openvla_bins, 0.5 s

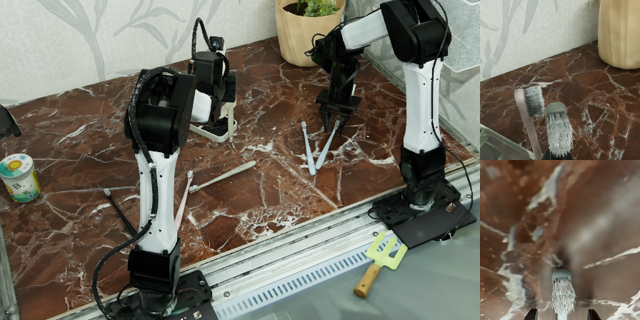R 240 -80 1436, -5 82 57, 91 27 -31, 33. L -49 -203 1362, 13 -42 90, 99 11 -9, 7. Camera 968, 0 -71 -70

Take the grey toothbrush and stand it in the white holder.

128 128 128 128 128 128 89 128 128 128 129 128 128 0
